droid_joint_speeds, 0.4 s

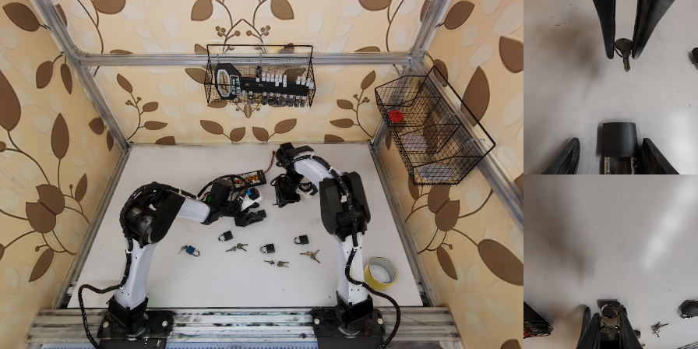R joints 19 124 99 -63 -14 97, 383 -128 60, -6 25 -97, -98 -21 1, 15. L joints -32 127 64 21 38 26, 372 -44 14, 18 -83 -52, -97 -23 3, 53. Camera -156 -61 892, 63 0 -78, -1 -100 -1

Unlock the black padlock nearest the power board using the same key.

[0.00, 0.00, -0.01, 0.00, 0.01, 0.00, 1.00, 0.00, 0.01, -0.02, 0.05, 0.00, -0.02, 0.42]
